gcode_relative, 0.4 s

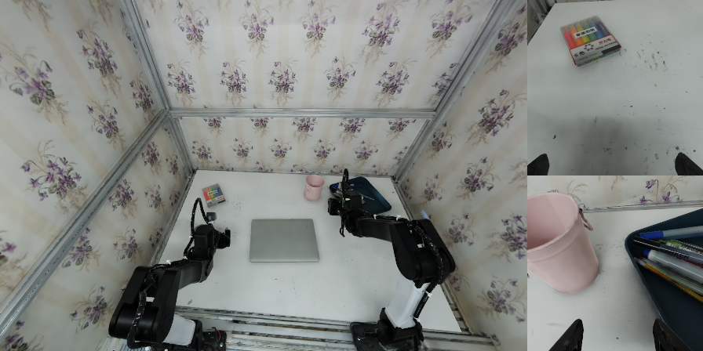R 488 -261 86, 85 0 -53, -6 -99 -10, 53. L 376 270 76, 86 0 -51, -4 -100 -7, 95. Camera -91 62 862, 70 0 -71, -3 -100 -3

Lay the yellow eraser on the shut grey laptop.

T1 G91 G1 X7.9 Y-38.3 Z4.6 A1.4 B12.6 C-8.6 S39.4
